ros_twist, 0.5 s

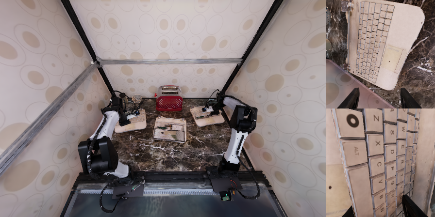R 467 -374 51, 23 18 -96, 96 10 25, 52. L 365 347 156, 39 4 -92, -87 -31 -38, 60. Camera -74 93 799, 64 -4 -77, -6 -100 0

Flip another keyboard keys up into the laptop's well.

right_twist: {linear: {x: 0.002, y: -0.002, z: 0.001}, angular: {x: -0.01, y: 0.00, z: 0.00}}
right_gripper: {position: 0.055}
left_twist: {linear: {x: 0.000, y: 0.000, z: 0.000}, angular: {x: 0.00, y: 0.00, z: 0.00}}
left_gripper: {position: 0.060}
